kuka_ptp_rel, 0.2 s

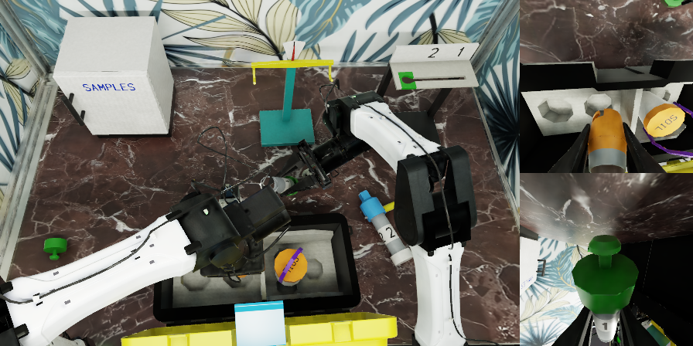R joints 15 134 105 -83 -66 56, 342 -50 109, -39 84 -37, -86 -47 -17, 32. L joints -58 94 79 -66 -2 -62, 179 32 135, 9 -11 -99, 5 -99 12, 42. Camera -3 -2 843, 45 0 -89, -1 -100 0

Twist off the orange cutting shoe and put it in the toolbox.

R: GRIP(15.5)
L: PTP_REL {A1 -0.05, A2 1.47, A3 0.11, A4 -0.05, A5 0.00, A6 0.04}
L: GRIP(19.9)
